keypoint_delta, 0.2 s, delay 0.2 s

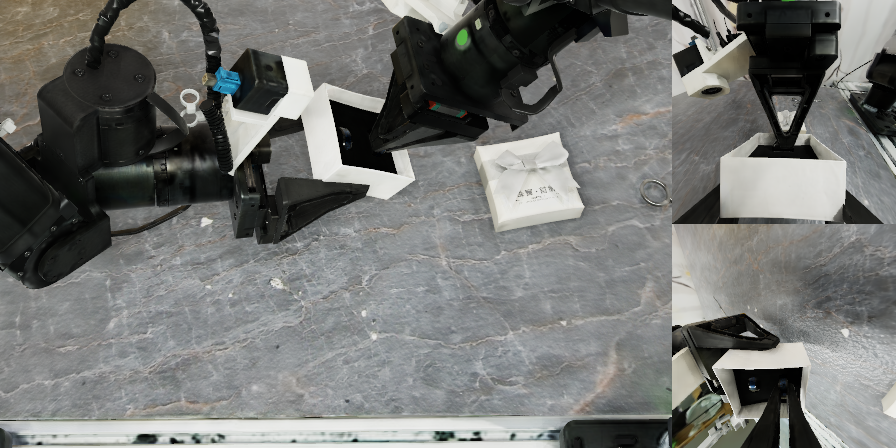R 26 586 348, -60 79 -12, 78 61 14, 7. L -11 603 344, 96 21 19, 20 0 -98, 68. Camera 692, -2 91 42, 100 2 0

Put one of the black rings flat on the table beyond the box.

R519470502502504506494498505 L500500500499499502502498494
